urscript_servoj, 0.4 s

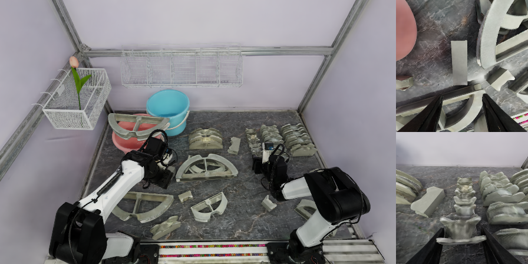R joints 13 96 23 49 7 5, 390 -241 58, 91 7 -41, 6 -100 -2, 59. L joints -21 77 55 -53 1 3, 255 205 103, 23 -11 -97, -40 -92 1, 65. Camera -122 62 864, 64 -1 -77, -1 -100 0
servoj([0.2182, 1.6815, 0.4024, 0.8521, 0.1209, 0.0921]) # right
rq_move(90) # right
servoj([-0.3590, 1.3404, 0.9681, -0.9307, 0.0147, 0.0554]) # left
rq_move(75) # left

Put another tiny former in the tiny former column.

servoj([0.2078, 1.7007, 0.3747, 0.8732, 0.1261, 0.0788]) # right
rq_move(203) # right
servoj([-0.3493, 1.3372, 0.9478, -0.9210, 0.0096, 0.0683]) # left
rq_move(73) # left
